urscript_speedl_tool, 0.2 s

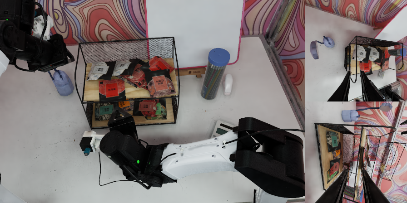R -99 629 389, -28 24 93, -9 -97 22, 33. L -234 505 488, 28 80 52, 93 -37 7, 21. Camera 790, 0 82 57, 100 1 0

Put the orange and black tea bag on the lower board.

speedl(in_tool([0.001, 0.003, 0.001, 0.00, 0.00, 0.00]), a=5) # right
rq_move(168) # right
speedl(in_tool([0.000, -0.002, 0.000, 0.00, 0.00, 0.00]), a=5) # left
rq_move(200) # left
